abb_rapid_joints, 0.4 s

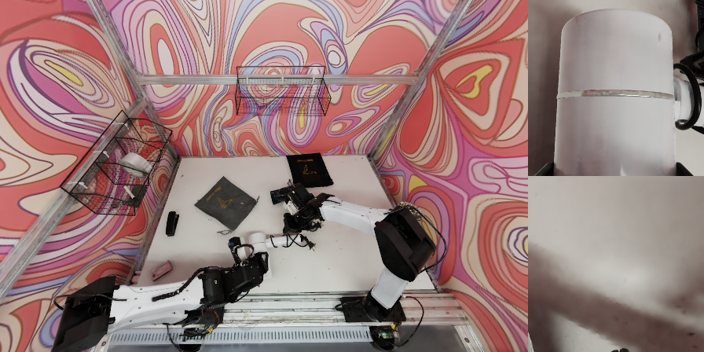R joints 37 105 67 -37 -24 31, 267 -25 48, -3 47 -88, 14 -87 -47, 0. L joints -73 57 18 -8 -29 -82, 153 85 65, 65 -41 -64, 13 -77 63, 65. Camera -60 62 799, 64 0 -77, -1 -100 -1
T_ROB_R: MoveAbsJ [36.6,105.3,67.2,-36.8,-24.1,31.1], vmax, fine, tool0;
T_ROB_R: g_MoveTo 0.0;
T_ROB_L: MoveAbsJ [-73.0,57.4,18.0,-7.6,-29.5,-82.5], vmax, fine, tool0;
T_ROB_L: g_MoveTo 64.7;

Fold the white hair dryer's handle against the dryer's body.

T_ROB_R: MoveAbsJ [38.0,98.2,57.9,-32.3,-22.4,33.2], vmax, fine, tool0;
T_ROB_L: MoveAbsJ [-73.2,57.5,18.0,-7.8,-29.5,-82.6], vmax, fine, tool0;
T_ROB_L: g_MoveTo 50.2;
